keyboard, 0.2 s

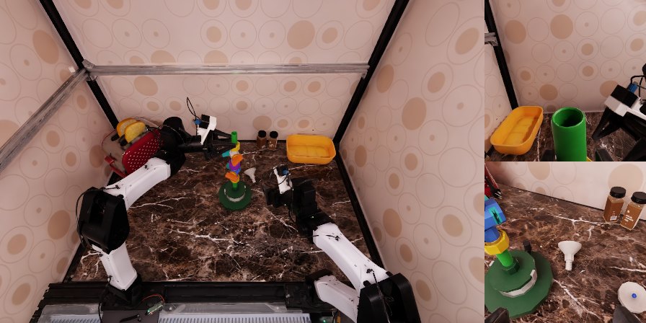R 121 687 465, -40 40 82, 90 2 43, 75. L -32 522 523, 100 -4 6, 7 8 -99, 27. Camera 878, 1 77 64, 100 -1 0

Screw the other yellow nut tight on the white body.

R> d5 f17 w18 k5 e1 l2 L> r2 s1 x1
